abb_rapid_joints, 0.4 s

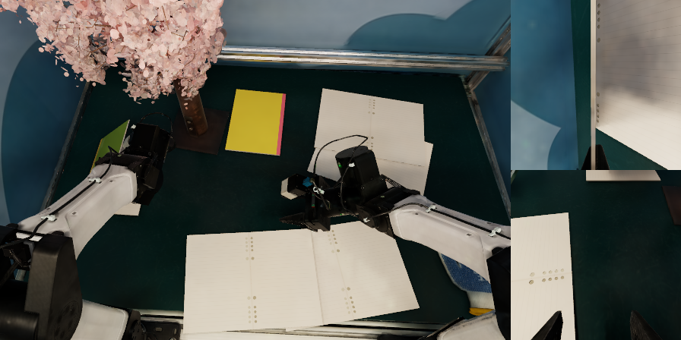R joints 30 97 49 -1 -44 -39, 276 -8 87, 5 84 -54, 100 -6 0, 55. L joints -6 91 54 -38 -47 8, 312 397 96, 25 71 -65, -2 -67 -74, 2. Camera 5 54 781, 46 2 -89, 5 -100 1
T_ROB_R: MoveAbsJ [29.9,97.4,49.0,-1.2,-44.2,-39.1], vmax, fine, tool0;
T_ROB_R: g_MoveTo 55.5;
T_ROB_L: MoveAbsJ [-5.7,91.3,53.6,-37.7,-46.8,7.6], vmax, fine, tool0;
T_ROB_L: g_MoveTo 1.9;

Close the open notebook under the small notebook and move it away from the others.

T_ROB_R: MoveAbsJ [25.6,89.1,35.8,-1.2,-54.6,-48.4], vmax, fine, tool0;
T_ROB_R: g_MoveTo 55.8;
T_ROB_L: MoveAbsJ [-5.8,92.4,51.3,-34.8,-46.4,7.1], vmax, fine, tool0;
T_ROB_L: g_MoveTo 12.3;
